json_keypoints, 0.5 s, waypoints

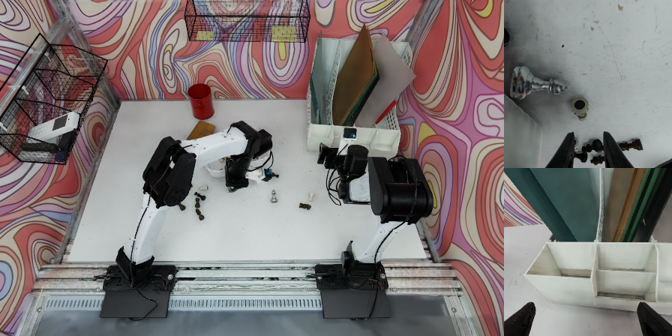R 413 -306 96, 94 6 -32, 2 -99 -11, 90. L 286 47 50, -5 26 -96, -99 -11 2, 28. Camera -196 -28 879, 56 1 -83, 0 -100 -1
{"right": {"points": [299.7, -313.4, 135.0, 411.7, -251.5, 102.4, 414.4, -361.0, 90.1]}, "left": {"points": [291.7, 15.5, 165.9, 261.6, 44.3, 50.8, 309.7, 49.6, 49.7]}}

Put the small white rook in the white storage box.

{"right": {"points": [299.7, -313.4, 135.1, 411.7, -251.5, 102.6, 414.4, -360.9, 90.2]}, "left": {"points": [297.6, 13.5, 136.9, 268.9, 38.4, 20.5, 317.9, 45.4, 20.4]}}
